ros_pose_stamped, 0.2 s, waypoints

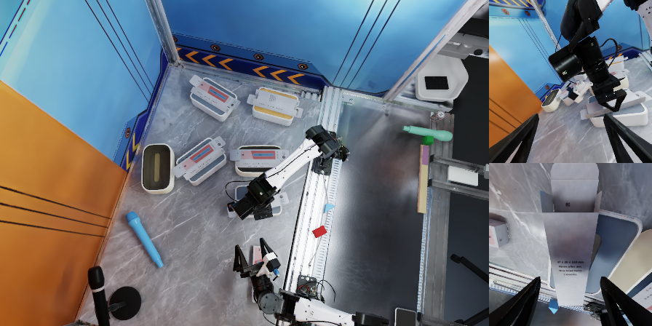R 236 -14 106, -3 0 -100, 43 -90 -1, 84. L 240 147 228, 47 -88 2, -77 -42 -48, 92. Camera 250 190 1299, 6 -28 -96, -98 -20 0
right_pose: {position: {x: 0.2360, y: -0.0144, z: 0.1059}, orientation: {x: -0.975, y: -0.220, z: 0.015, w: 0.004}}
right_gripper: {position: 0.0840}
left_pose: {position: {x: 0.2404, y: 0.1474, z: 0.2279}, orientation: {x: 0.493, y: -0.497, z: 0.685, w: 0.203}}
left_gripper: {position: 0.0924}

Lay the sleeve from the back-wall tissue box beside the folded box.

right_pose: {position: {x: 0.2380, y: -0.0134, z: 0.0907}, orientation: {x: -0.975, y: -0.221, z: 0.009, w: 0.021}}
right_gripper: {position: 0.0763}
left_gripper: {position: 0.0930}
